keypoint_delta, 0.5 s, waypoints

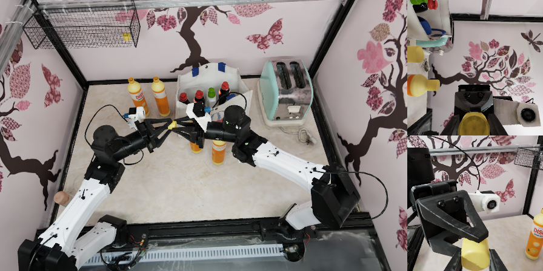R -92 634 400, -99 1 16, 16 2 99, 27. L -118 634 402, 86 1 52, 0 -100 1, 27. Camera 962, -2 87 50, 100 2 0

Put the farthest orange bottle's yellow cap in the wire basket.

R500500500497501481503502519 L500501499500526500501473501
